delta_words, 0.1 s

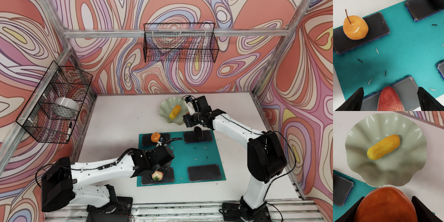R 120 753 547, -27 78 57, 90 -1 44, 67. L -36 784 328, 20 83 52, 94 -1 -34, 77. Camera 888, -1 78 62, 100 1 0

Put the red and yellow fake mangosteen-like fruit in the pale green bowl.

R left 1 down 1 near 1 tipnear 1 ccw 1 close 19 L left 19 down 9 near 41 ccw 5 tipleft 2 open 1
